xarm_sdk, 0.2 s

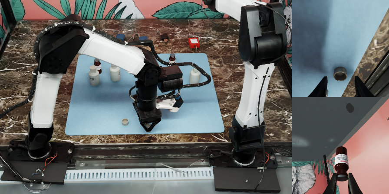R 433 -158 563, 49 31 82, 81 -50 -30, 19. L 110 -12 30, 0 2 -100, -94 -33 0, 45. Camera -576 -33 862, 69 2 -72, 3 -100 0
right.set_servo_cartesian([432.9, -157.9, 563.5, -20.2, -29.6, -111.1])
right.set_gripper_position(174)
left.set_servo_cartesian([109.7, -12.4, 29.7, -179.7, 1.2, -70.6])
left.set_gripper_position(417)

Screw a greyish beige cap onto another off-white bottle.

right.set_servo_cartesian([523.9, -137.6, 486.9, -46.5, -38.9, -94.3])
right.set_gripper_position(0)
left.set_servo_cartesian([112.0, -15.9, 21.1, -179.6, 0.9, -70.6])
left.set_gripper_position(425)
